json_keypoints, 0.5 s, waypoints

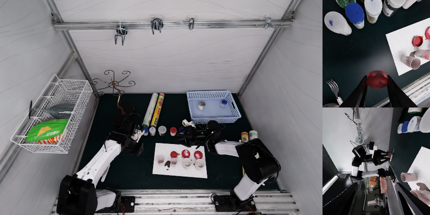R 284 -26 178, -6 100 -1, -2 -2 -100, 79. L 257 195 101, 22 -27 -94, -44 -88 16, 42. Camera -83 62 905, 62 0 -78, -1 -100 -1
{"right": {"points": [291.3, -146.1, 179.4, 284.5, -25.6, 226.9, 282.8, -27.1, 128.4]}, "left": {"points": [230.7, 227.6, 213.4, 242.9, 167.5, 105.7, 270.2, 222.1, 96.0]}}

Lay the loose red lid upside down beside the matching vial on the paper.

{"right": {"points": [293.5, -145.0, 179.6, 288.7, -25.1, 229.5, 287.7, -25.2, 129.5]}, "left": {"points": [229.2, 181.8, 214.8, 249.6, 69.6, 168.5, 296.0, 95.9, 157.3]}}
